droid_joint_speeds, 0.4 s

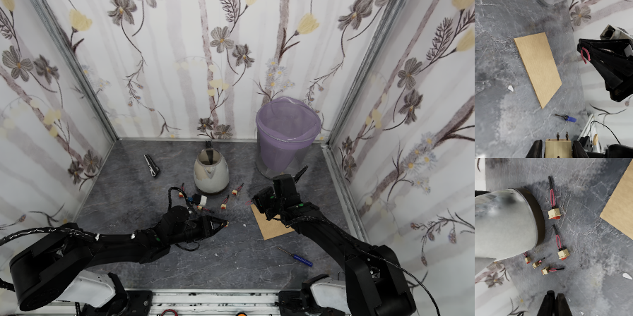R joints 20 74 40 -10 -18 79, 312 -134 133, 53 53 -67, -55 -39 -74, 5. L joints -47 83 25 36 16 -64, 222 -15 124, 38 -85 -38, -17 -46 87, 21. Camera -114 -52 864, 65 -2 -76, 0 -100 2

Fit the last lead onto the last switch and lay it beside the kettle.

[0.03, 0.60, -0.05, 1.27, -0.40, 0.31, 1.00, 0.46, 0.36, -0.17, 1.16, 0.28, -1.02, 1.00]
